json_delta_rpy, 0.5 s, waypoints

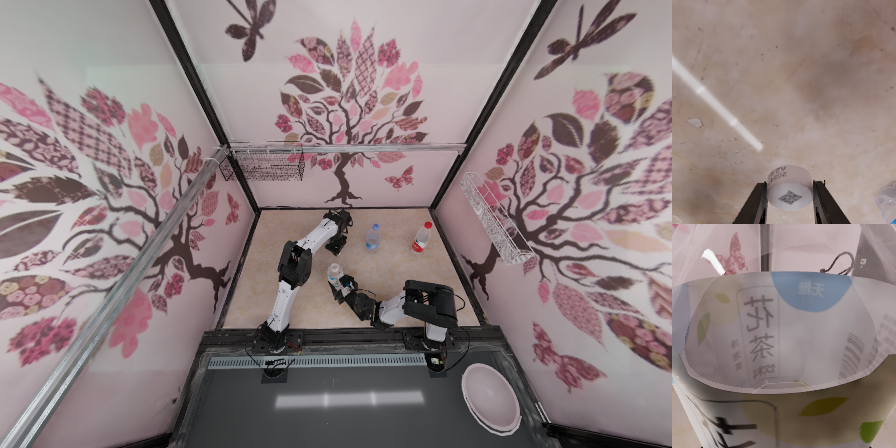R 210 66 124, 80 60 -10, 60 -80 5, 60. L 374 58 81, 1 -5 -100, 84 -53 4, 29. Camera -126 63 894, 64 0 -77, -1 -100 -1

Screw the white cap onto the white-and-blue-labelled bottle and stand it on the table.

{"right": {"position": {"x": 35.1, "y": -41.9, "z": 8.9}, "rotation": {"roll": -5.1, "pitch": -3.9, "yaw": -1.2}, "grip": 0.53}, "left": {"position": {"x": -24.3, "y": 8.6, "z": 97.3}, "rotation": {"roll": -11.6, "pitch": -5.5, "yaw": 3.3}, "grip": 0.19}}
